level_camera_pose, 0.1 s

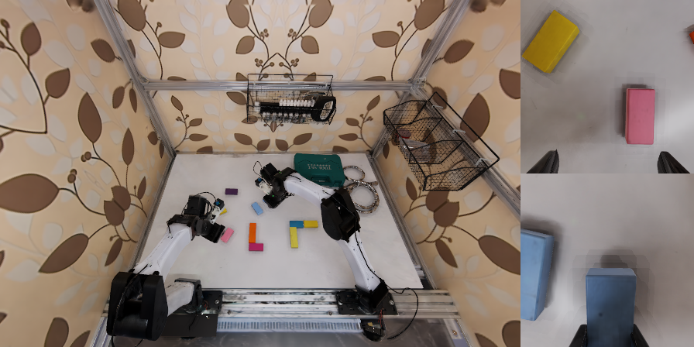R 47 861 524, -15 98 14, 70 0 72, 27. L -194 814 377, 20 91 36, 87 0 -49, 73. Camera 889, -1 77 63, 100 1 0
R512715381485598514570500572027 L451703344520591536587500451073

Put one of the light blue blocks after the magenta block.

R512705377484598513561500579000 L451703344520591536587500451072
